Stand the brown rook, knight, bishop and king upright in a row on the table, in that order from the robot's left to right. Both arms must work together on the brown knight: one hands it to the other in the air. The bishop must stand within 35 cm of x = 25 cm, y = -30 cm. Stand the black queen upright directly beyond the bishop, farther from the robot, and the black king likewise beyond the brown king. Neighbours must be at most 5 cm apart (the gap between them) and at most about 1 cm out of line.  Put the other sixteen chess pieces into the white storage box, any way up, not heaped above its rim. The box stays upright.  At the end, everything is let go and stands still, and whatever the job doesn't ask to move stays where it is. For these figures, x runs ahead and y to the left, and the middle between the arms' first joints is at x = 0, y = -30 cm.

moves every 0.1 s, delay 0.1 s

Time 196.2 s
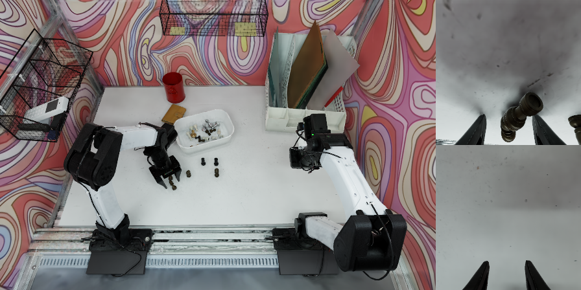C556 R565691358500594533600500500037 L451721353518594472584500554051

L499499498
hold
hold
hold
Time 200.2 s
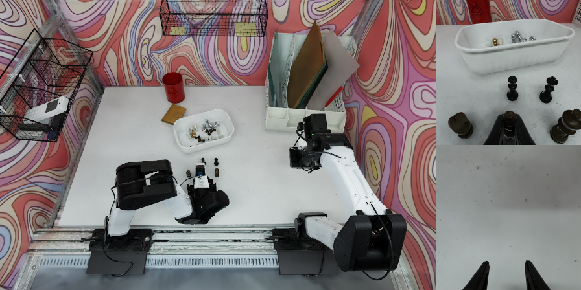C556 R565691358500594533600500500037 L480715362495525597600500505013

L500503500
L501505500
L501506500
L501505500
L501503500500500499520
L501502500499500499520
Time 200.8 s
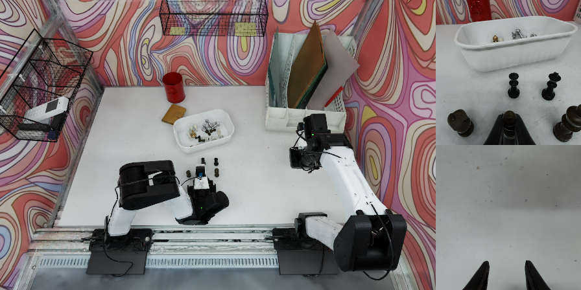C556 R565691358500594533600500500037 L480716362494525597600501506016

L500503500499500500516
L499503499499500501500
L497497495498500502500
L496491491497500504500
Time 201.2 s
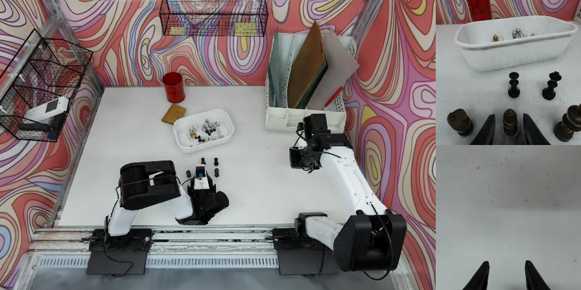C556 R565691358500594533600500500037 L480717362494526596600502506031

L494484487492501503500
L493476486487500501500
L488478486475500498500
L483488484463501498500
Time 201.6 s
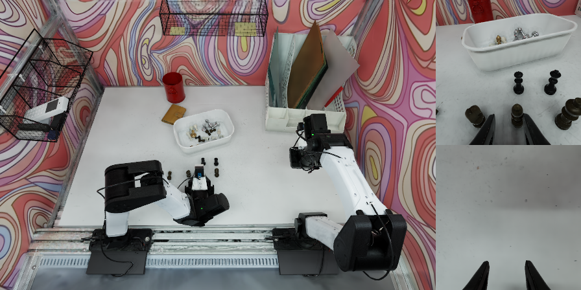C556 R565691358500594533600500500037 L478710359495533594600504504031

L472497481449501498500
L465502478440501499500
L462503475435501498500
L464502469432503497500
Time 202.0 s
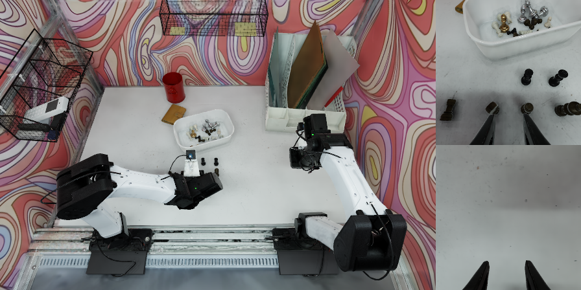C556 R565691358500594533600500500037 L471705358496572570600500505031

L462500464428504496500
L462495460425505493500
L464492464426503491500
L467494467427502490500
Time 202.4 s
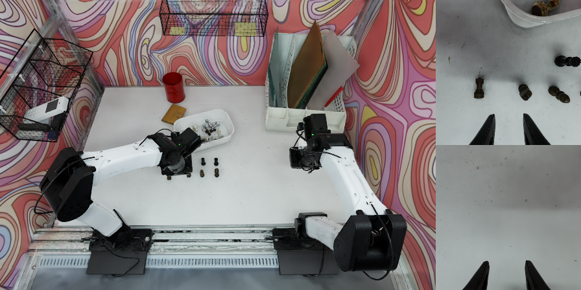C556 R565691358500594533600500500037 L458704359498599514599500511031

L476505474441502491500
L484512482456501492500
L492514487473501493500
L500513495484500494500
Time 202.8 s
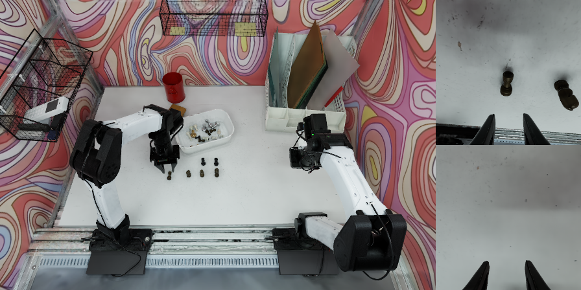C556 R565691358500594533600500500037 L449711360500595467599504512031

L503504497492499495500
L505496498495498496500
L505492498497497496500
L505491498497497496500
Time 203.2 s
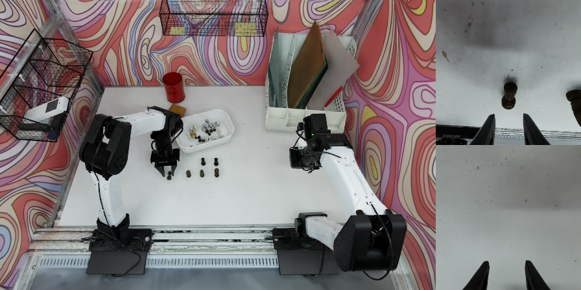C556 R565691358500594533600500500037 L448714359500593463599504510031

L504491497496497496500
L504491497496497496500
L503492496496497497500
L501495494496498499500
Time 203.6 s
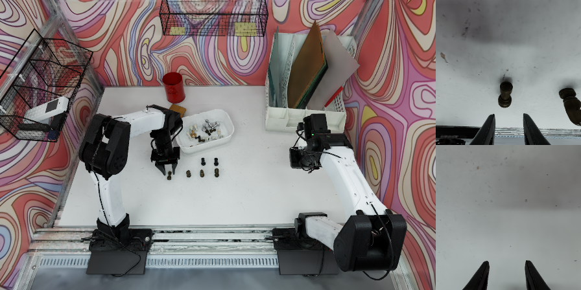C556 R565691358500594533600500500037 L450713360504593463599501512031

L500497494497499500500
L500498496
hold
hold
